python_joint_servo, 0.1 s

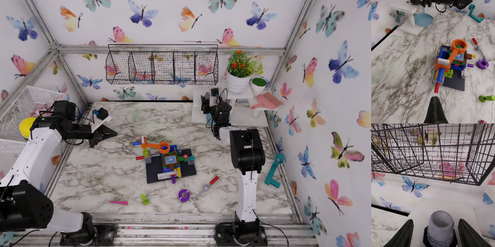R joints 8 126 79 48 -9 -2, 613 -198 211, 96 28 3, 28 -96 2, 59. L joints 7 83 79 -61 51 59, 319 215 270, 35 -74 -58, -90 -43 1, 0. Camera -125 -75 881, 63 -1 -77, 0 -100 1
right.servo_j([0.134, 2.208, 1.383, 0.845, -0.157, -0.032])
right.gripper.move(0.059)
left.servo_j([0.124, 1.455, 1.370, -1.062, 0.892, 1.031])
left.gripper.move(0.000)

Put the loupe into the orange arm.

right.servo_j([0.129, 2.230, 1.421, 0.807, -0.154, -0.011])
right.gripper.move(0.058)
left.servo_j([0.124, 1.455, 1.370, -1.061, 0.892, 1.031])
